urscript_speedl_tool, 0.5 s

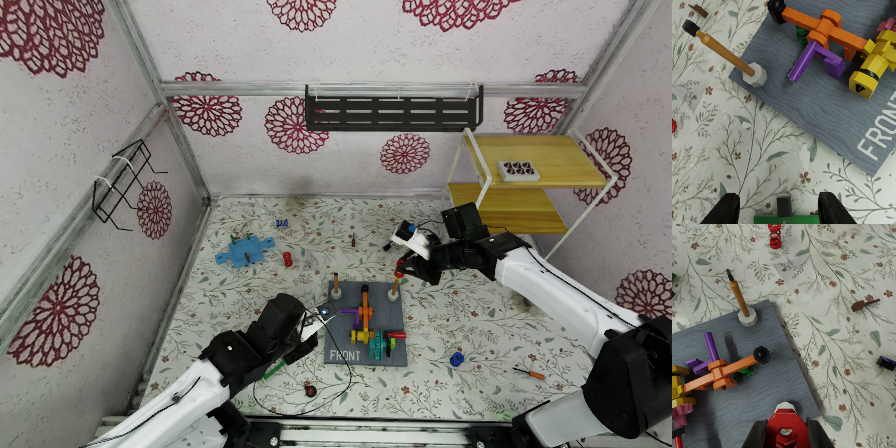R 159 642 414, -64 71 29, 42 1 91, 24. L -73 694 285, 35 75 56, 51 35 -79, 43. Camera 833, -1 76 65, 100 1 0

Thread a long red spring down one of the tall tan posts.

speedl(in_tool([-0.012, 0.002, 0.011, 0.00, -0.01, 0.00]), a=5) # right
rq_move(255) # right
speedl(in_tool([0.000, 0.000, 0.000, 0.00, 0.00, 0.00]), a=5) # left
rq_move(137) # left
